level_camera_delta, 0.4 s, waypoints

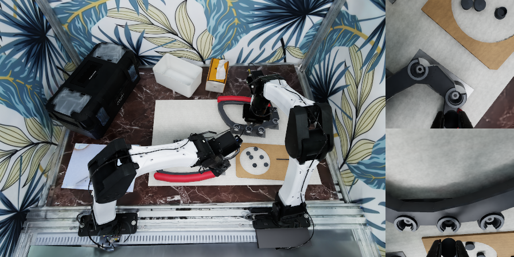R 237 814 483, -2 100 -3, 99 1 -16, 17. L 95 805 310, 30 92 23, 59 1 -81, 17. Camera 887, -1 87 49, 100 1 0

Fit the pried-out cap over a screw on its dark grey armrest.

R500497503501500501495 L505499499500500497493
